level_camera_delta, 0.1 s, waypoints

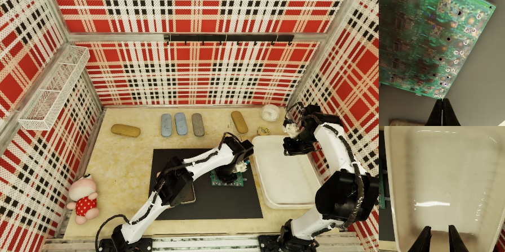R 431 720 452, -2 99 16, 99 0 11, 20. L 155 837 388, -4 100 1, 32 2 -95, 3. Camera 895, 1 77 64, 100 -1 0

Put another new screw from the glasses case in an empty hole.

R499500500500500499501 L501513501498500500497
